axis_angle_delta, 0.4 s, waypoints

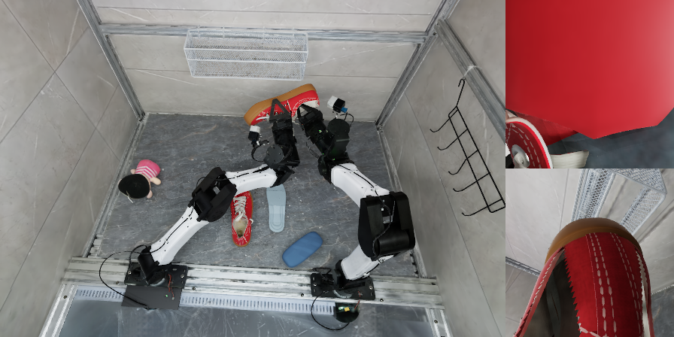R 478 -139 340, 85 50 14, 30 -27 -91, 0. L 486 -68 319, 89 27 37, -42 16 90, 86. Camera -174 -27 938, 56 3 -83, 6 -100 0

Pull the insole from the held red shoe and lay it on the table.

right position: -0.3 -0.6 -0.9; rotation: -0.21 0.88 -0.43 2.7
left position: 0.0 0.3 0.3; rotation: -0.87 -0.41 0.29 1.2; gripper: 4.5
